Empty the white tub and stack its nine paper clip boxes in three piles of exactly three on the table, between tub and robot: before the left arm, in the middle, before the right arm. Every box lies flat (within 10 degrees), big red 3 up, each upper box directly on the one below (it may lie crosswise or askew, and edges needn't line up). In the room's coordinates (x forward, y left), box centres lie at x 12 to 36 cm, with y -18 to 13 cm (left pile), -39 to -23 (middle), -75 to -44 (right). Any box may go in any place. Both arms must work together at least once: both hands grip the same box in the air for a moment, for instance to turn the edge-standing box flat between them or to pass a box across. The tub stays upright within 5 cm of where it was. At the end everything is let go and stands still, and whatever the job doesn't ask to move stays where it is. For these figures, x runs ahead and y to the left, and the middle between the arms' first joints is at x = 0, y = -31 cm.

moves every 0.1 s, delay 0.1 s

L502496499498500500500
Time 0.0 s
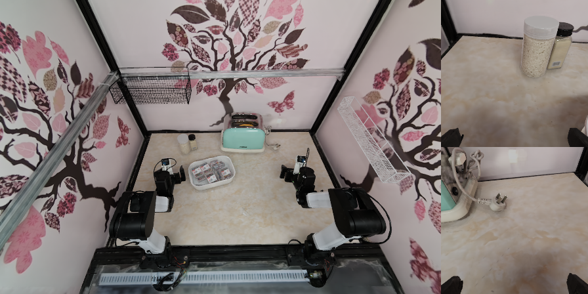C549 R591698384507539592599505490093 L432696383492533594600498510093

L504492499496500499500
L513494494486498498500
L521496491478496497500
L530501487470494496500
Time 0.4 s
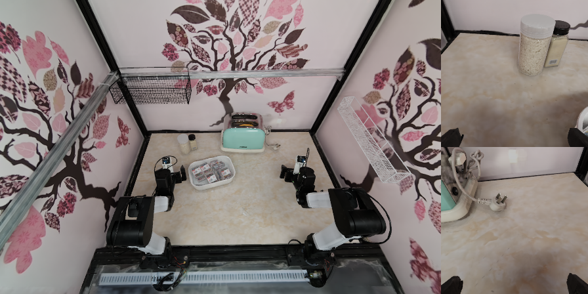C549 R591698384507539592599505490093 L435693383493538592600497509093

L532511481463491495500
L533517478460490496500
L533517475459489496500
L533518474459489497500
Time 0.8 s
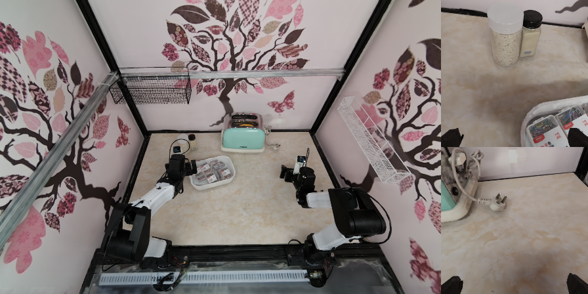C549 R591698384507539592599505490093 L450687384496560580599493511093

L533518473458489498500
L533515471459489499500
L533511471459489499500
L533509469459490499500
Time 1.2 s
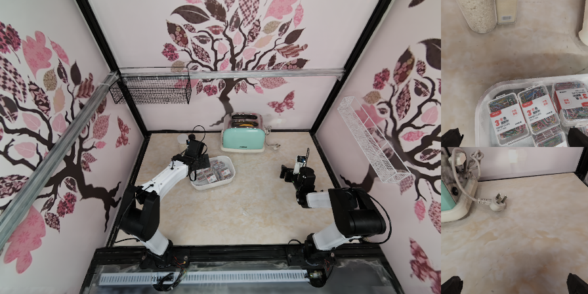C549 R591698384507539592599505490093 L466687384496583556598492518093

L534507468459491499500
L529507467462492500500
L525506467465493501500
L515506474475495502500
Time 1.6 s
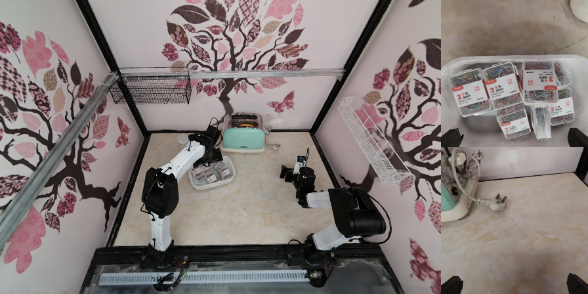C549 R591698384507539592599505490093 L481686384498595530597494525093

L508504484485497502500
L499505485490498503500
L496503488493499503500
L496504489493499503500
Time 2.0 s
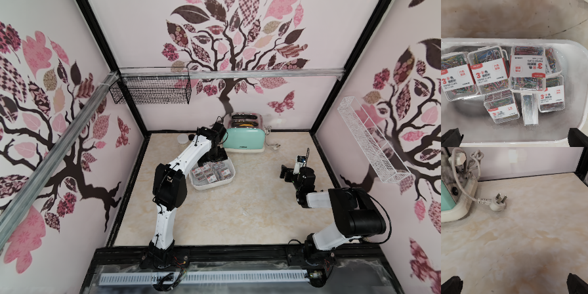C549 R591698384507539592599505490093 L485686383498598519596496528093

L496504490494499503500
L496505491494499502500
L496505490494499502500
L497505492495500502500
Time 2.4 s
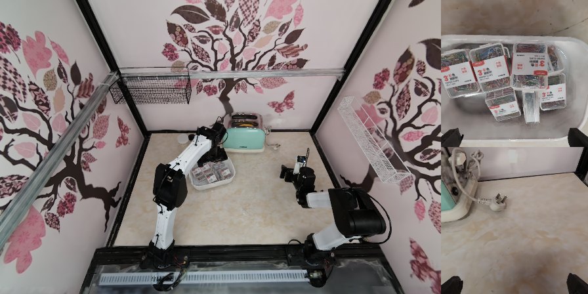C549 R591698384507539592599505490093 L485686382498598517596497529093

L498503495497500502500
L499501497
hold
hold
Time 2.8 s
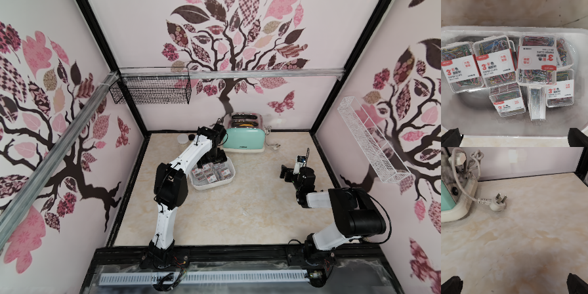C549 R591698384507539592599505490093 L484687380496599513596500529093

hold
hold
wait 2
L503505508499499497485
L507511515498498494485
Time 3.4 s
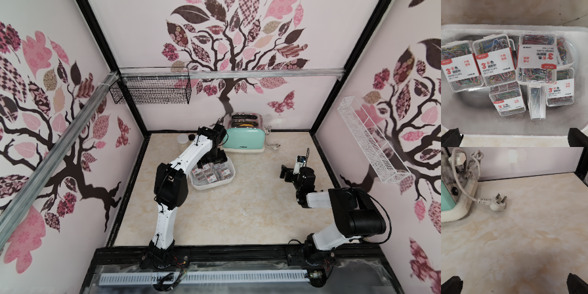C549 R591698384507539592599505490093 L484687380496599513596500529089

L512523521495496490484
L515533523492495488492
L510536523495496490500
L506534520500497494500
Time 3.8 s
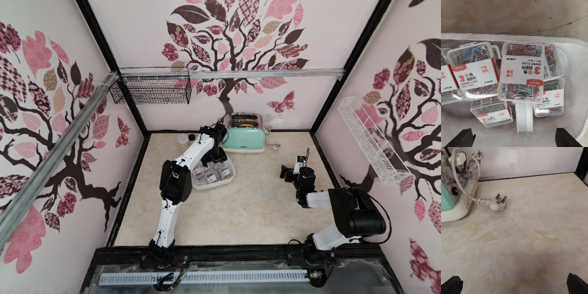C549 R591698384507539592599505490093 L488696386503600507595494532071

L504525512502499496500
L503521507502499497500
L501515504500500498500
L500512501
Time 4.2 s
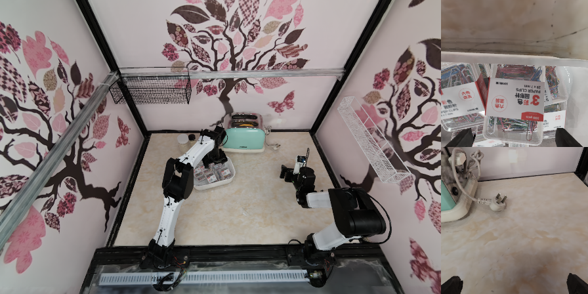C549 R591698384507539592599505490093 L489702388505600508594493533071

L499508500
L499508500
L499506500
L499505500
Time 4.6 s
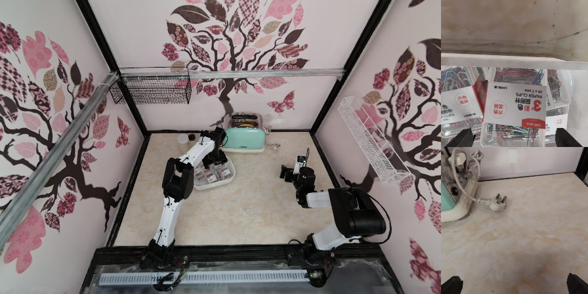C549 R591698384507539592599505490093 L489703388505600508594492533071

L499505500
L499505500
L499503500
L499502501
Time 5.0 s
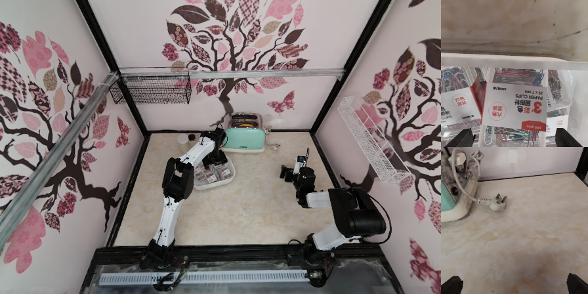C549 R591698384507539592599505490093 L489704388506600508594492533071

L498501501
hold
hold
hold
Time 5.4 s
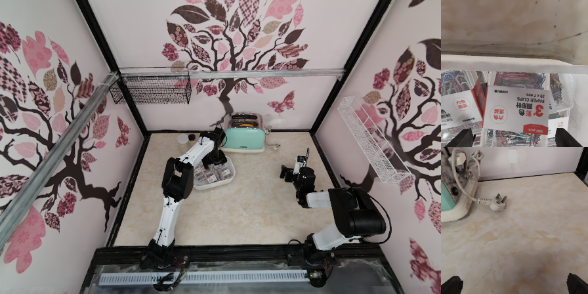C549 R591698384507539592599505490093 L489704388506599508594491533071

hold
hold
L500500499500500500466
L500500499500500500466
L500500499500500500483
